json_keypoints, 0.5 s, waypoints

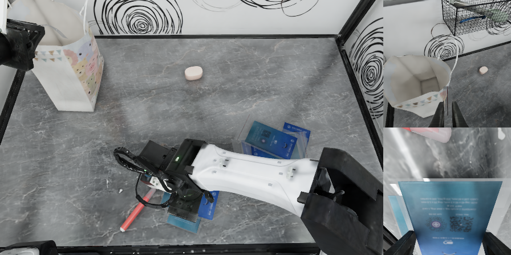R 165 -6 43, 1 -3 -100, 96 -29 2, 79. L 391 284 364, 86 -24 -45, -29 -96 -4, 10. Camera 3 1 721, 47 -1 -88, 0 -100 1
{"right": {"points": [164.3, -2.2, 162.6, 118.0, 8.7, 41.8, 212.8, -20.0, 43.5]}, "left": {"points": [287.9, 313.5, 418.4, 386.5, 270.0, 363.5, 395.2, 298.8, 364.6]}}

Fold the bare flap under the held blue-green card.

{"right": {"points": [160.5, -0.4, 143.8, 117.9, 10.5, 24.3, 197.7, -18.7, 23.5]}, "left": {"points": [377.7, 335.4, 412.7, 481.2, 322.7, 352.5, 481.6, 342.7, 352.4]}}
